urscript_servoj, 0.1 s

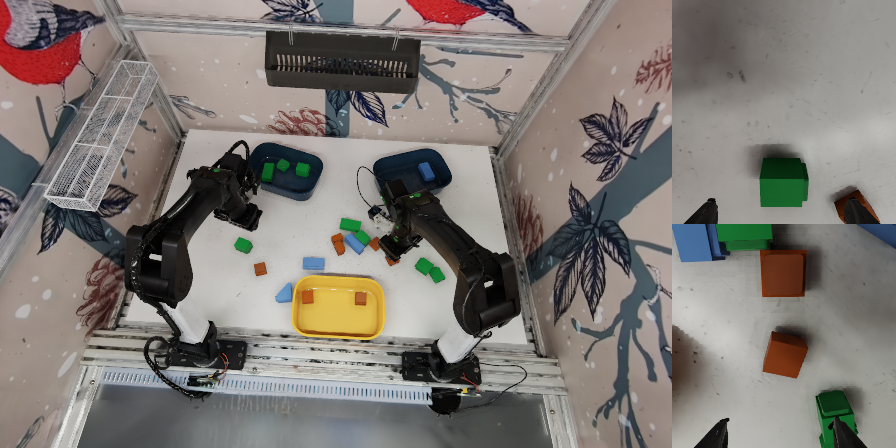R joints 25 97 75 -66 2 -20, 289 -184 96, 3 -3 -100, 69 -72 4, 55. L joints -8 101 78 -60 2 11, 347 252 96, 11 -4 -99, -32 -95 0, 67. Camera -121 -16 978, 48 1 -88, 6 -100 2
servoj([0.4300, 1.7000, 1.3148, -1.1523, 0.0302, -0.3454]) # right
rq_move(101) # right
servoj([-0.1396, 1.7556, 1.3634, -1.0470, 0.0334, 0.1902]) # left
rq_move(68) # left

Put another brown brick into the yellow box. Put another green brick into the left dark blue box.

servoj([0.4036, 1.7697, 1.3300, -1.1222, -0.0043, -0.1150]) # right
rq_move(99) # right
servoj([-0.1348, 1.7484, 1.2950, -1.1202, 0.0178, 0.2125]) # left
rq_move(66) # left
